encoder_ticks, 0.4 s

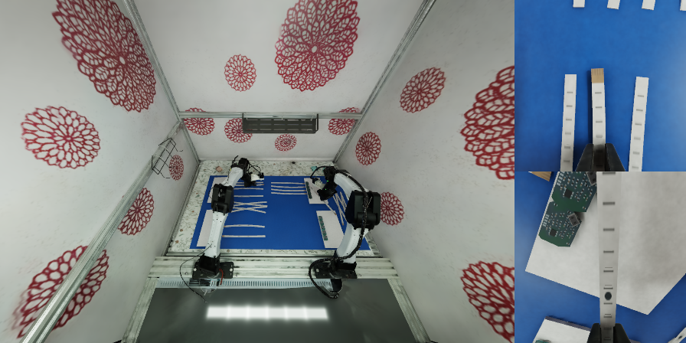R joints -5 117 91 -66 1 -31, 379 -339 59, -2 -2 -100, 44 -90 1, 8. L joints -13 149 131 -58 27 72, 520 103 21, 12 -50 -86, -99 -5 -10, 8. Camera -94 83 881, 65 0 -76, 0 -100 0
1997,3382,3082,1297,2060,1701,8,1901,3747,3534,1391,2358,2863,8

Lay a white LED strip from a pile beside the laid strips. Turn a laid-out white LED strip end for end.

2206,3473,3256,1230,2042,1454,5,1901,3702,3527,1391,2371,2860,5
